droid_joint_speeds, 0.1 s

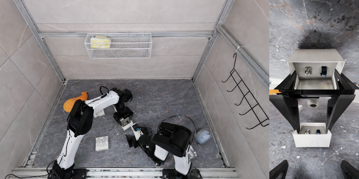R joints 57 108 11 73 19 9, 241 -44 36, 76 54 -37, 58 -82 0, 94. L joints -38 131 107 -71 18 -71, 305 6 48, -26 -19 -95, 57 -82 1, 69. Camera -129 -57 880, 65 0 -76, 0 -100 0

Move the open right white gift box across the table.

[0.00, 0.00, 0.00, 0.00, 0.00, 0.00, 0.00, 0.00, 0.01, -0.01, 0.03, -0.01, -0.02, 0.30]
